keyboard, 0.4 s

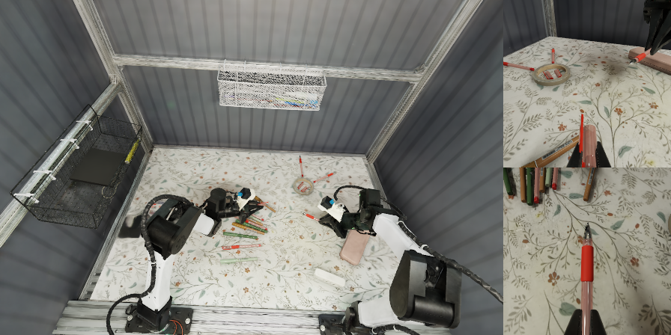R 287 778 381, -62 71 34, 49 1 87, 8. L 51 793 451, 96 15 25, 25 -3 -97, 12. Camera 871, 2 77 63, 100 -2 0

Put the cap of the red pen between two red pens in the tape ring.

R> a2 r1 w2 x8 L> d80 r1 w83 k3 q11 j5 x12
